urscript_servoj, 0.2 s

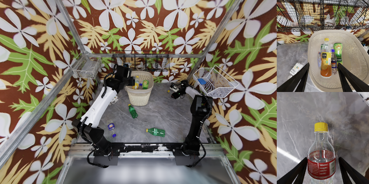R joints -10 131 103 -41 -12 -47, 522 -357 32, 38 12 -92, 60 -79 14, 77. L joints -25 97 109 -48 -8 -14, 442 133 342, 78 -19 -59, -17 -98 10, 73. Camera -48 64 797, 63 0 -78, 0 -100 0
servoj([-0.1748, 2.2803, 1.7993, -0.7081, -0.2050, -0.8140]) # right
rq_move(51) # right
servoj([-0.4292, 1.6897, 1.9004, -0.8374, -0.1422, -0.2364]) # left
rq_move(62) # left

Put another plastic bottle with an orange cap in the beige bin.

servoj([-0.1687, 2.2962, 1.7949, -0.6750, -0.2188, -0.8207]) # right
rq_move(162) # right
servoj([-0.3119, 1.5376, 1.6715, -0.6019, 0.0657, -0.0918]) # left
rq_move(61) # left
